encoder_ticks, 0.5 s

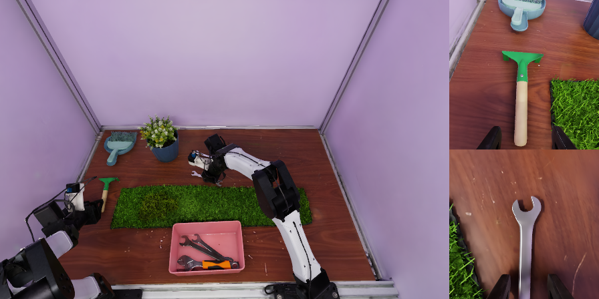R joints 30 137 107 -38 -13 -33, 451 8 18, 20 37 -91, 91 -41 3, 32. L joints 36 76 21 15 31 16, 304 419 78, 84 -3 -54, 3 -99 10, 46. Camera -108 -41 859, 64 -3 -76, -3 -100 1
2394,3601,3268,1620,1903,1675,32,2456,2911,2291,2215,2397,2232,46

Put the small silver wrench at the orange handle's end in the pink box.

2394,3603,3249,1638,1903,1688,32,2456,2911,2291,2215,2397,2232,46
